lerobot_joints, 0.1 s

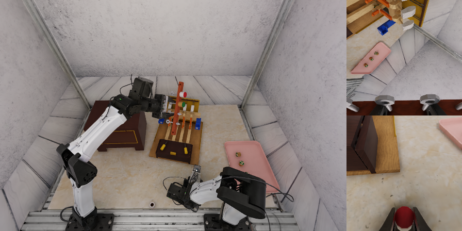R joints 68 88 25 -24 54 82, 197 -187 25, 76 -29 -59, -31 -95 6, 24. L joints -36 112 124 -46 25 -109, 391 -67 352, 36 -78 -51, 69 -14 71, 49. Camera -129 -73 881, 67 1 -74, 0 -100 -1
{"right_j1.pos": 67.8, "right_j2.pos": 87.7, "right_j3.pos": 25.1, "right_j4.pos": -23.5, "right_j5.pos": 54.3, "right_j6.pos": 82.3, "right_grip.pos": 26, "left_j1.pos": -36.2, "left_j2.pos": 112.0, "left_j3.pos": 124.2, "left_j4.pos": -45.9, "left_j5.pos": 24.8, "left_j6.pos": -109.1, "left_grip.pos": 53}

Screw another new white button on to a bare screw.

{"right_j1.pos": 69.7, "right_j2.pos": 94.2, "right_j3.pos": 23.9, "right_j4.pos": -16.9, "right_j5.pos": 61.7, "right_j6.pos": 87.5, "right_grip.pos": 20, "left_j1.pos": -36.2, "left_j2.pos": 112.0, "left_j3.pos": 124.2, "left_j4.pos": -45.9, "left_j5.pos": 24.8, "left_j6.pos": -109.1, "left_grip.pos": 48}
